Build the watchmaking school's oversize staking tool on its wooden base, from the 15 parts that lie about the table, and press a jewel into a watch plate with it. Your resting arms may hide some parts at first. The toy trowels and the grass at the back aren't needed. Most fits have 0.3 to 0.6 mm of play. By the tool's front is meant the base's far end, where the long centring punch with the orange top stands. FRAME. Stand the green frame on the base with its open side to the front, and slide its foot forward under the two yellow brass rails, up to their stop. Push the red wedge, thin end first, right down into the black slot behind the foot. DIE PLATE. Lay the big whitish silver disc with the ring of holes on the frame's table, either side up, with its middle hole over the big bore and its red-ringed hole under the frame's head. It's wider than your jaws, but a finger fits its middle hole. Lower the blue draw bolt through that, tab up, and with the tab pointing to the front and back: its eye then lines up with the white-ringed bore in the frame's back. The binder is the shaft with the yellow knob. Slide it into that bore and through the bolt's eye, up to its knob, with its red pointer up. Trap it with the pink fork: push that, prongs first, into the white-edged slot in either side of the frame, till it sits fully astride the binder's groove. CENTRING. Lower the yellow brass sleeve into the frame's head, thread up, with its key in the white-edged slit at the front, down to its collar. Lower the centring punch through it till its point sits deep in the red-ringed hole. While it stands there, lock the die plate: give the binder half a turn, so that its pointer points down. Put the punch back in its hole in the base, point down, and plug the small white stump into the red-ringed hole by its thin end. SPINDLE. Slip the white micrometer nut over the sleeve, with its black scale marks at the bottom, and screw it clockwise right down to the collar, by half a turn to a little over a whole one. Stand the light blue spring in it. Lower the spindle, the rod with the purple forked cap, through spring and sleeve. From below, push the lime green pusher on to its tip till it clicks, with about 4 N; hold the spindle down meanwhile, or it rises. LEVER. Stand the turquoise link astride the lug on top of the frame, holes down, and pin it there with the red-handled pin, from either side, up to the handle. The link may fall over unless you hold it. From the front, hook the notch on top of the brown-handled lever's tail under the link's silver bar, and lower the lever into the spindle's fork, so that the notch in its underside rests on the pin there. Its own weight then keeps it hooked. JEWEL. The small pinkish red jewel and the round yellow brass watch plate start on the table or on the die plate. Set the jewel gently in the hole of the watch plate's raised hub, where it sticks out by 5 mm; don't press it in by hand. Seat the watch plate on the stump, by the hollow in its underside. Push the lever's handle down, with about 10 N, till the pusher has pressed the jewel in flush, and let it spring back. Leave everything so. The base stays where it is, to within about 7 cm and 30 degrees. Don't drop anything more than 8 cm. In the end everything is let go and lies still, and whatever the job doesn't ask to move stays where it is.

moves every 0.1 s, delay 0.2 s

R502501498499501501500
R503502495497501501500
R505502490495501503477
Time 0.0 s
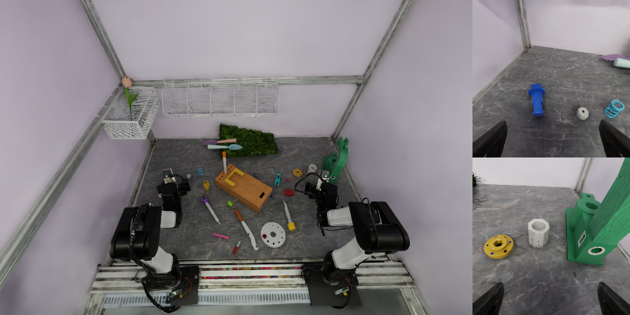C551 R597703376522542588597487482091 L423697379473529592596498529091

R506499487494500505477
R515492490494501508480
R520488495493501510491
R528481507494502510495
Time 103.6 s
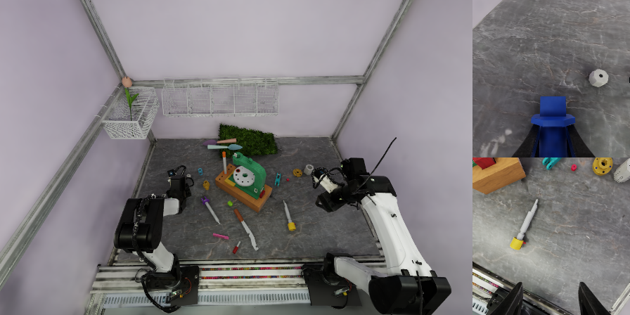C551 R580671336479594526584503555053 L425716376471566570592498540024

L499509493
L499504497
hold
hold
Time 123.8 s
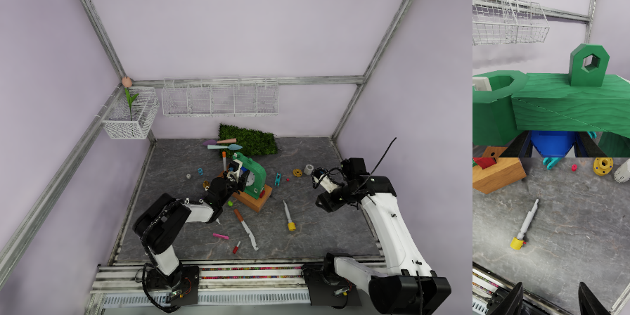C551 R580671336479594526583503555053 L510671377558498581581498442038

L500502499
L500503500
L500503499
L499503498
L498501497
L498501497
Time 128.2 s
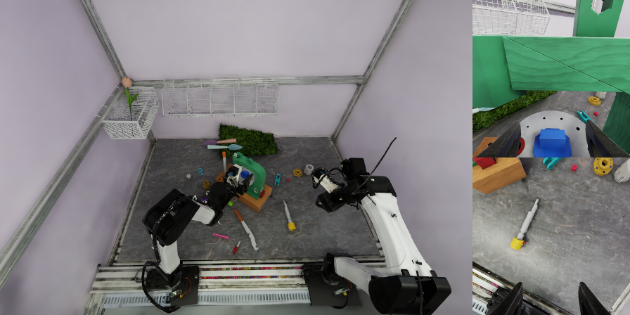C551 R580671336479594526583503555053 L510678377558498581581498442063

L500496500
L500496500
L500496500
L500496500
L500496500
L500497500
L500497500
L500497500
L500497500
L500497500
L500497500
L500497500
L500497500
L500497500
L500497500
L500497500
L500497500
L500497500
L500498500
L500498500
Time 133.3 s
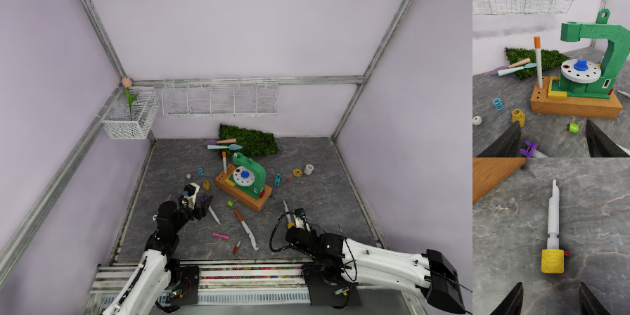C551 R558708321489578561599501516053 L465675346551522583585498448064

L477507471487508506500
L479506472488508505500
L491506476490509503500
L496505480492509501500
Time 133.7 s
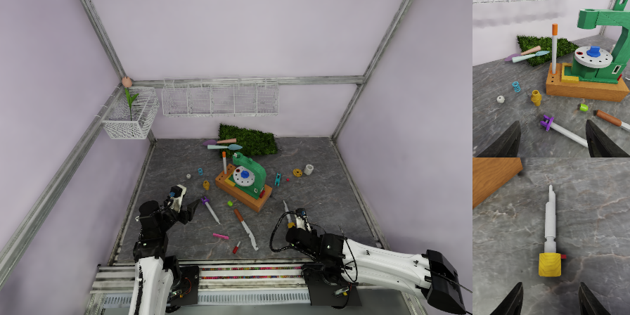C551 R559707321489577563599501515053 L451674340545533583588500452064

L497505484493508500500
L493502487494505500500
L494500489496504500500
L500500491497505499500
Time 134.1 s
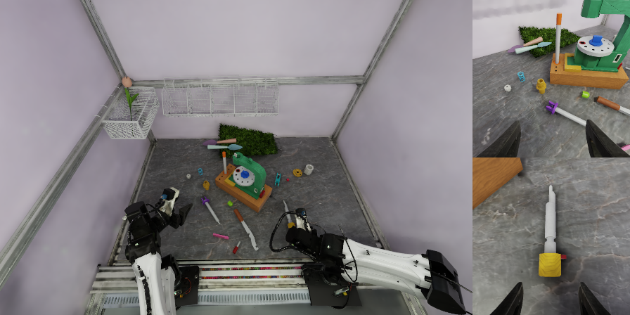C551 R559707321489577563599501515053 L447674337545538581587499451064

L501500494497504498500
L500499497497503498500
L497498499498501499500
L496497500
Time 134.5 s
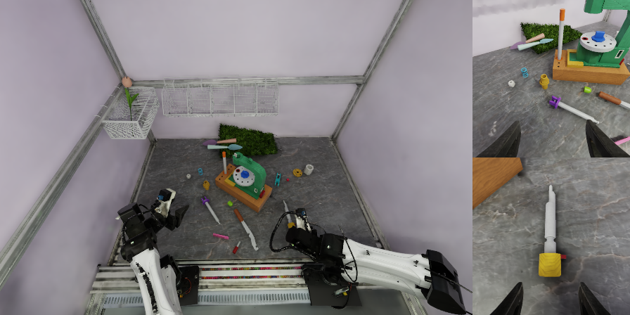C551 R559707321489577563599501515053 L445674335545540580587500451064

L496497500498500499500
L497497500
L500498499
L501500499498501498500
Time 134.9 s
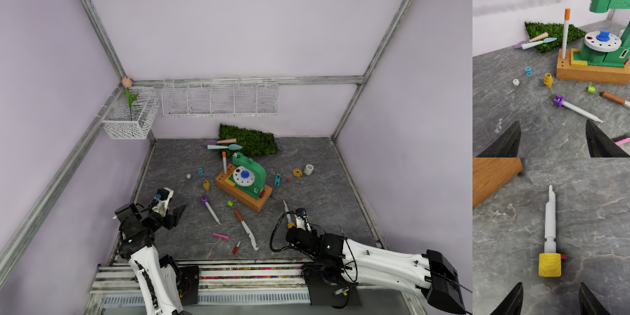C551 R559707321489577563599501515053 L443673336543540581588501453064

L502500499498502497500
L503500499498502497500
L503500499498502497500
L503500499499502497500
L503499499
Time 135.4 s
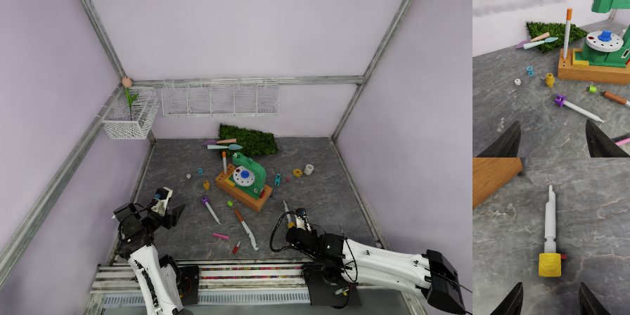C551 R559707321489577563599501515053 L442673336543541581588500453064

L502499499
hold
hold
hold
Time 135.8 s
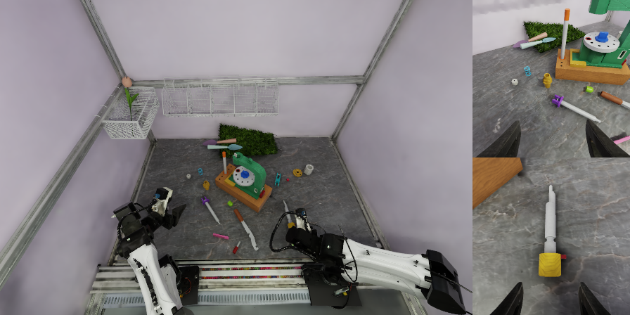C551 R559707321489577563599501515053 L443673336545540580588499452064

hold
hold
R496503506501500502500
R491506512503499504500
R490510514504499504500
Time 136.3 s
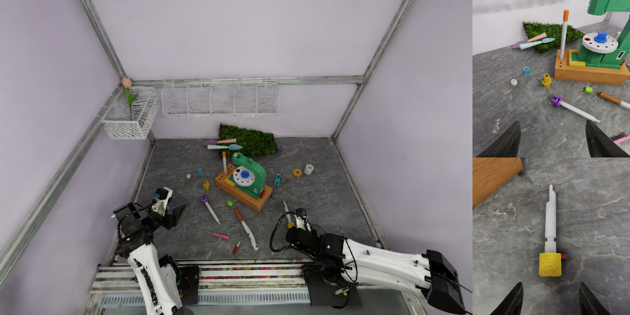C551 R559708322489577563599502515053 L443673335545540580587498451064

R489511514503498504500
R489506511503498503500
R490503510503498504500
R491503509503498503500
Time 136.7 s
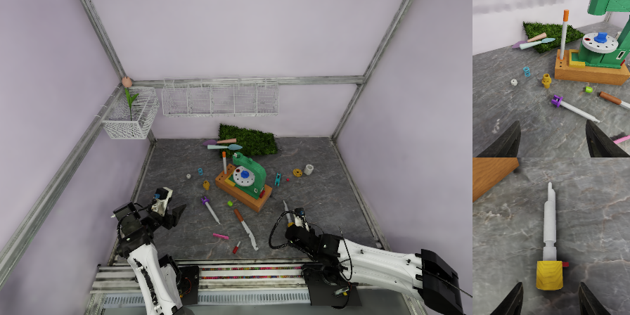C551 R558712324489576564599502514053 L443673335545540580587498451064

R494505508502499502500
R494503507
R496502505
R499503503501500501500
